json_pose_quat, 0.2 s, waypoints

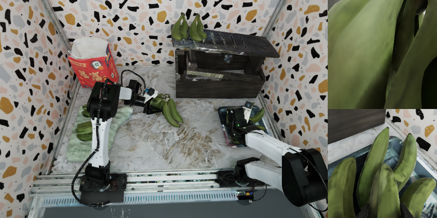R 261 -364 82, 61 -55 -57, -59 -80 14, 35. L 382 43 48, -16 -96 -22, -99 15 6, 60. Camera -179 46 851, 56 -2 -83, -3 -100 0
{"right": {"position": [0.261, -0.364, 0.082], "rotation": [0.202, 0.853, -0.245, 0.415], "gripper": 0.035}, "left": {"position": [0.382, 0.043, 0.048], "rotation": [0.491, 0.522, -0.579, 0.388], "gripper": 0.060}}

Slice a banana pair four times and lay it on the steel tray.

{"right": {"position": [0.270, -0.364, 0.074], "rotation": [0.207, 0.847, -0.239, 0.427], "gripper": 0.029}, "left": {"rotation": [0.492, 0.522, -0.579, 0.388], "gripper": 0.054}}
